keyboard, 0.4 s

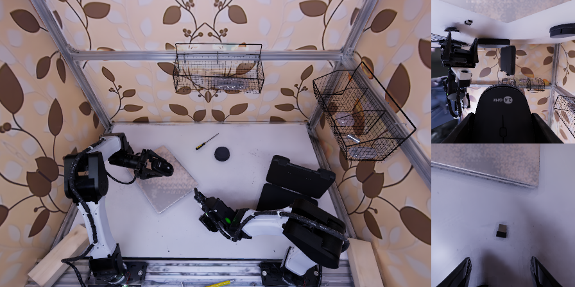R -40 852 344, -43 73 53, 67 -14 73, 63. L -228 738 478, 96 26 -9, 9 -2 100, 58. Camera 893, -1 77 63, 100 1 0

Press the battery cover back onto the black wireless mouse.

R> d3 r1 s10 k2 q11 l11 z9 L> x41
